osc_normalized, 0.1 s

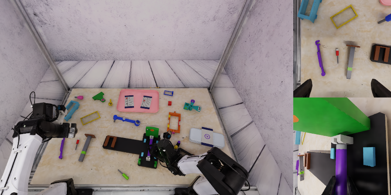R 238 -90 33, 59 53 -60, -12 -68 -72, 16. L 249 334 212, 45 0 -89, 0 -100 -1, 90. Camera -133 -67 892, 66 0 -75, 0 -100 0

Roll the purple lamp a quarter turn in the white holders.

[-0.017, -0.021, -0.026, -0.083, 0.021, 0.000, 1.00, 0.000, 0.000, 0.000, 0.000, 0.000, 0.000, -1.00]
